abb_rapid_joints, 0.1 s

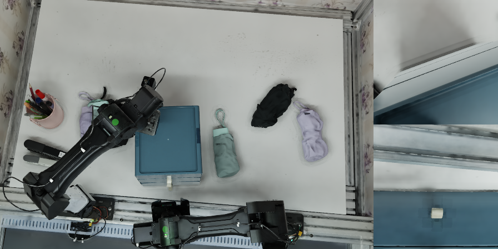R joints 100 100 74 -64 32 -88, 30 19 105, 52 9 -85, -15 99 1, 57. L joints -41 85 90 -73 -5 -29, 253 99 236, 34 -18 -92, -22 -97 11, 3. Camera -83 -37 1455, 26 2 -97, 8 -100 0
T_ROB_R: MoveAbsJ [99.8,100.2,74.0,-63.8,31.6,-88.4], vmax, fine, tool0;
T_ROB_R: g_MoveTo 56.9;
T_ROB_L: MoveAbsJ [-41.4,85.4,90.2,-73.0,-4.6,-29.0], vmax, fine, tool0;
T_ROB_L: g_MoveTo 3.2;

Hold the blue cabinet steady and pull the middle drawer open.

T_ROB_R: MoveAbsJ [98.4,101.3,74.0,-63.6,34.5,-88.9], vmax, fine, tool0;
T_ROB_R: g_MoveTo 56.2;
T_ROB_L: MoveAbsJ [-41.2,87.1,87.8,-74.3,0.2,-28.9], vmax, fine, tool0;
T_ROB_L: g_MoveTo 2.1;
